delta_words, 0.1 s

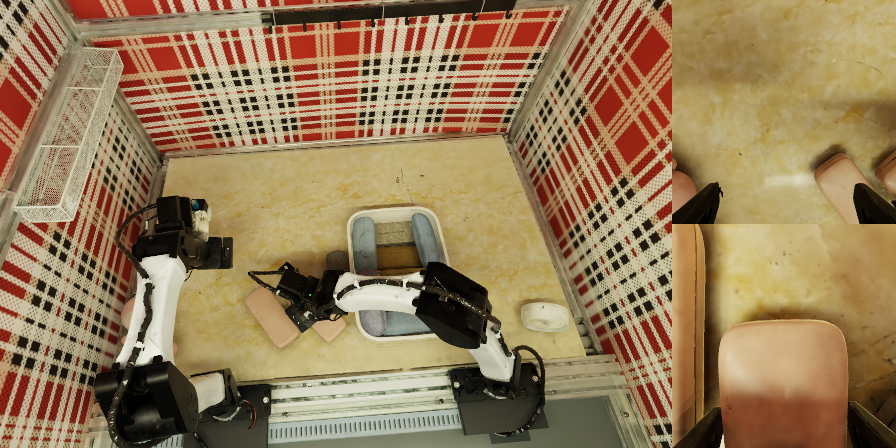R -86 948 322, -23 94 27, 72 -2 69, 79. L -307 801 393, 0 92 40, 100 -1 2, 89. Camera 977, -2 86 51, 100 2 0

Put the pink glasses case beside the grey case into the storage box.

R left 4 down 6 tipaway 0 close 1 L right 0 tipaway 0 close 1
